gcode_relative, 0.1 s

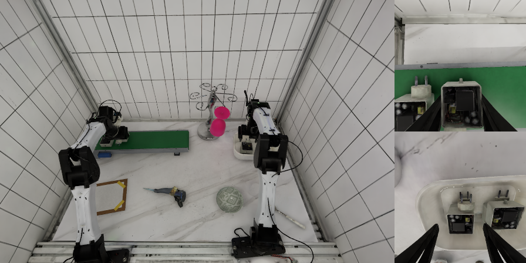R 475 -382 89, 9 -1 -100, -20 -98 0, 78. L 582 312 81, 46 -7 -89, -8 -100 3, 59. Camera -135 -68 860, 67 -4 -74, -9 -100 -2

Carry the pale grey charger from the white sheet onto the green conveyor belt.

T1 G91 G1 X-0.7 Y-0.8 Z0.4 A0.0 B0.0 C-0.2 S78.3
T2 G91 G1 X0.6 Y0.3 Z1.3 A0.3 B-0.3 C0.1 S45.0
